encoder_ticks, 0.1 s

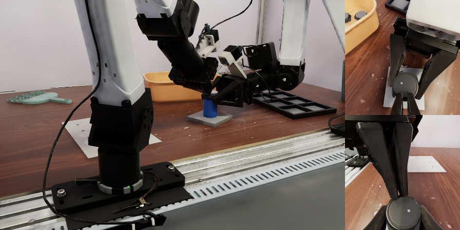R joints 31 118 27 76 -63 -13, 220 3 57, -8 98 -16, 100 8 0, 39. L joints -47 75 33 -2 11 10, 210 26 85, 34 -65 -68, -88 -47 1, 6. Camera -429 419 266, 86 -41 -32, -43 -90 0
2403,3396,2356,2911,1336,1902,39,1512,2903,2429,2030,2171,2167,6

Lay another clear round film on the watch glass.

2403,3396,2356,2911,1336,1902,34,1512,2903,2429,2030,2170,2167,18
